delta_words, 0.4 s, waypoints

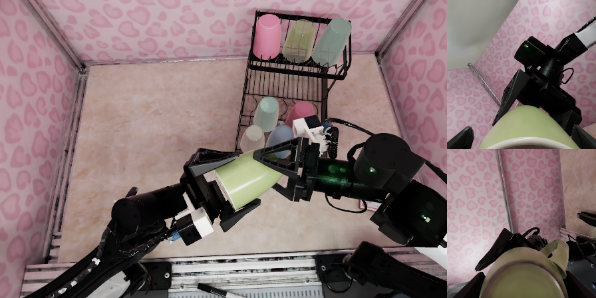R 67 466 158, -95 19 23, 16 98 -14, 74. L 30 453 128, 90 -41 16, 40 63 -67, 90. Camera 860, -1 93 38, 100 1 0

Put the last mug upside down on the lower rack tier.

R right 2 up 7 near 3 tipaway 1 ccw 1 tipleft 1 close 41 L left 31 down 18 near 5 tipnear 1 tipleft 1 open 1
